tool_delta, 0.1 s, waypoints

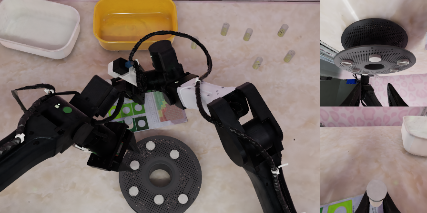R -118 837 404, -94 33 0, 0 1 100, 20. L -49 750 181, 56 81 -19, 33 -1 94, 41. Camera 877, 2 92 38, 100 -2 0

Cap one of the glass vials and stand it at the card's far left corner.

R485509513497500499480 L499500500501501499501
